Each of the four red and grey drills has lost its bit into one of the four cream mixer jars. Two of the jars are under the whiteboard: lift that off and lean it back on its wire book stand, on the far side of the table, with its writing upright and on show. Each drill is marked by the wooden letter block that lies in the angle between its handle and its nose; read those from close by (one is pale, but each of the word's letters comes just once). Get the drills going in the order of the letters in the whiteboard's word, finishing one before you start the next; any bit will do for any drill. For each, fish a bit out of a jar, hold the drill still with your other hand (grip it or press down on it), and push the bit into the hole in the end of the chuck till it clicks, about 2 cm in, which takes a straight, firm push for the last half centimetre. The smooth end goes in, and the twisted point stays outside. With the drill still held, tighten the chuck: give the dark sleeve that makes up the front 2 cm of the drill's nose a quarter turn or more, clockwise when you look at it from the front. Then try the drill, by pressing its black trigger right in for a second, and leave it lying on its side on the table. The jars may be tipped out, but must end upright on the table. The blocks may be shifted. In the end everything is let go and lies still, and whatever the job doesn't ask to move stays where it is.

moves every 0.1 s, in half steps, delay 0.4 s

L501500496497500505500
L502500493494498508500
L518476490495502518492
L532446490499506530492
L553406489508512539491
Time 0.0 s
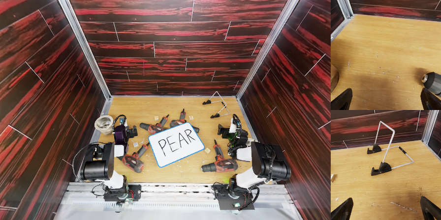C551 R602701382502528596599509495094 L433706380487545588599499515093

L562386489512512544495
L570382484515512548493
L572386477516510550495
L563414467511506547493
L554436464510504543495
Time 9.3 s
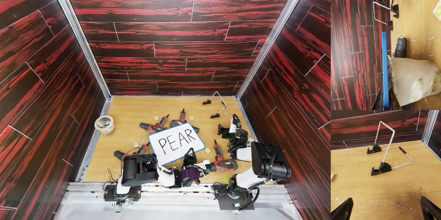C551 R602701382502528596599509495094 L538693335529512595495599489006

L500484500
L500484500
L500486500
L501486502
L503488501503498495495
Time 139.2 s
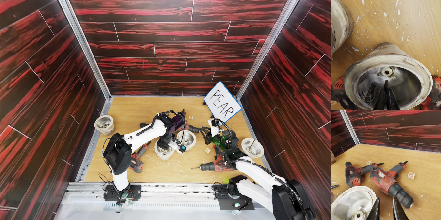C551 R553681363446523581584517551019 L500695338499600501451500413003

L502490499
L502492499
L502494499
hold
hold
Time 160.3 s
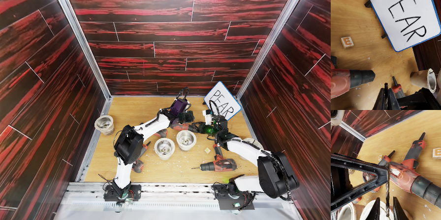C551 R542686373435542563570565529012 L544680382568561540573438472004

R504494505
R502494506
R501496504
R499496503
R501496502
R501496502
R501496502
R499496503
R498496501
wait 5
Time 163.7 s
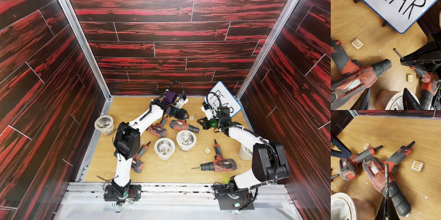C551 R552690382437557553576531556004 L531680384569570520562458434045

R541530477502446468497 L455532504527556519509
R540530475500446468497 L455532504527556519506
R544532473499446469497 L455532504524558517509
R547532475499448469497 L454534502524558517507
R551534475498448467497 L454534502524558517510
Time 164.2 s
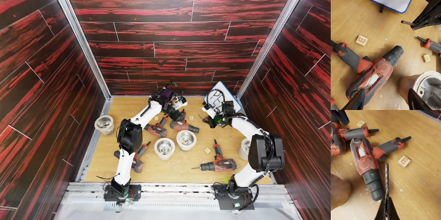C551 R562693385441568542564508577004 L524686386565575510542476412059

R551532475498448467497 L452538501523556518507
R552532477496448468497 L453538503523556520509
R548534474495452470497 L453538504523552520506
R535532470491462478497 L461530502518540517500
R526532471490466482497 L465528501513534515500
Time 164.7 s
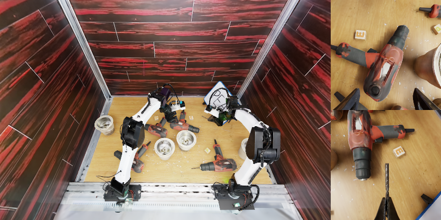C551 R573695387446577532539489591004 L518692389559580502512493401074

R521528474489472487497 L469526501512530513500
R521526479488476489497 L470524505510526512500
R521526479486480490497 L472524503508522512500
R513522475486484494497 L474518504507518510500
R509524476486486496497 L478518503505514509500
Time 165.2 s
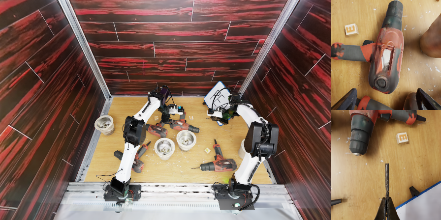C551 R581698389454585525514479597004 L513698390553585497486505401081

R507524477484488497497 L480518504502512508500
R508524481484490497497 L481520506502510508500
R508524481485492499497 L480520504501508508500
R505520475484494501497 L479516500500506506500
R500518473484496503497 L481510500500504506500
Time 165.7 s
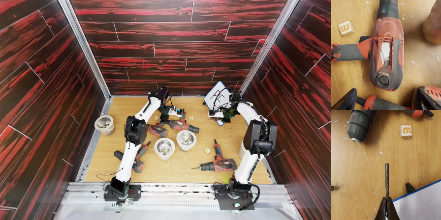C551 R585699390457587523503476597004 L511701391550587496475510404081

R498516473484498503497 L483506499
R495516472484498503497 L483504499
R495516472482498504497 L485504499
R496514474485500505497 L485504499
R496510480489500504497 L487504498
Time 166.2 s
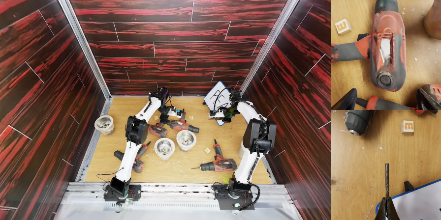C551 R587701392459589522498475597004 L510703392548588496470512405081

R496502489493500504497 L491504499
R496500493 L495504497
R497500497
hold
R497498503
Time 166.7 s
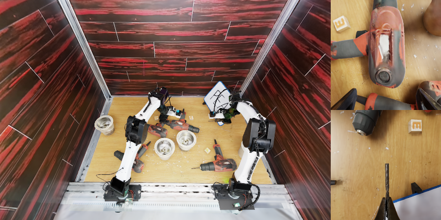C551 R587702389459590517497481598004 L509704392547588495470511405081

R497498503
hold
hold
hold
hold
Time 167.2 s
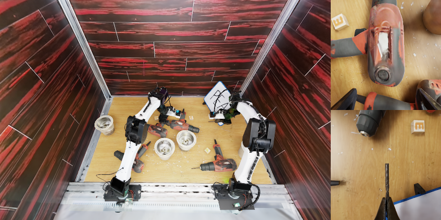C551 R586703388458589515498482598004 L508704392546589495470511405081

hold
hold
L503496501
L503496501
L506498505
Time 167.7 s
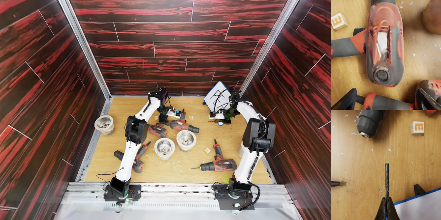C551 R586703388457589515498482598004 L508704392546589494470510405081

L509500508503500497500
L518514509
L526530509505500496500
L530546503
L528552497
L534538500
L527522504
L523516505501498497500
L516518503
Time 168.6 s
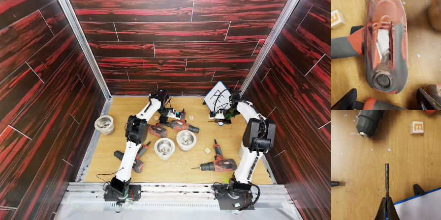C551 R586702388457589515498482598004 L509710392546589495469510405081

L514524498
L513528496
L515532493
L515528493494498502500
L515526493
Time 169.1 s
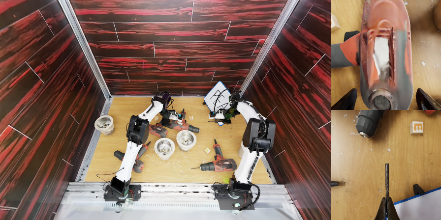C551 R586702388457589515498482598004 L513713392547588496469512406081

L511524494
L510518497
L508514498
L505514496
L505514496496498501460
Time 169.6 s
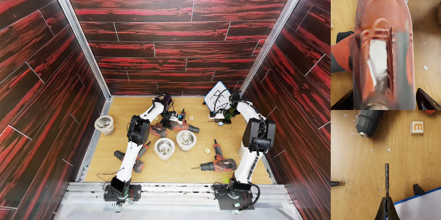C551 R586702388457589515498482598004 L514716391547588495469511406081

L505512496496498501460
L503510497498500501460
L503510497498500501460
L503510497498500501460
L503510497
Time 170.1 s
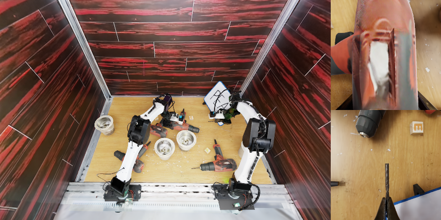C551 R586702388457589515498482598004 L514717391547588495469511405067

L503510497
L503508497
L503508497
L503508497
L503508497
L503508497
L503508497
L503508497
L503508497
L503508497
L503508497
L503508497
L507508496497498499490
L511506496496494499490
L521506487492490496490
L532504475489486491490
L537504465486482490490
L543502457486478490490
L546502452487474492490
L545502450487472494490
